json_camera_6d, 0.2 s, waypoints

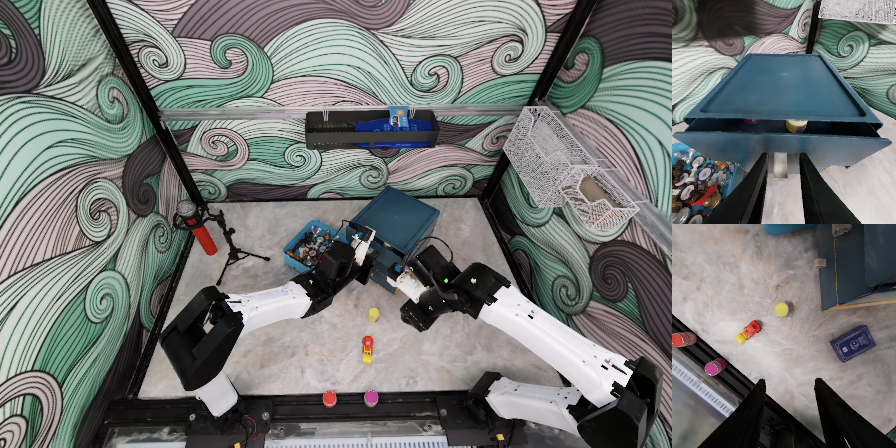R 185 213 739, -22 44 87, 72 -53 45, 51. L 93 77 829, 60 -34 72, 78 46 -43, 32. Camera 871, -1 -65 -76
{"right": {"position": [0.185, 0.213, 0.739], "rotation": [-0.662, -0.724, 0.194, 0.716, -0.534, 0.450], "gripper": 0.051}, "left": {"position": [0.093, 0.077, 0.829], "rotation": [0.183, -0.822, -0.539, 0.780, 0.455, -0.429], "gripper": 0.032}}

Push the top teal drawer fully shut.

{"right": {"position": [0.185, 0.213, 0.739], "rotation": [-0.662, -0.724, 0.194, 0.716, -0.534, 0.450], "gripper": 0.051}, "left": {"position": [0.098, 0.072, 0.837], "rotation": [0.199, -0.816, -0.542, 0.772, 0.472, -0.426], "gripper": 0.032}}
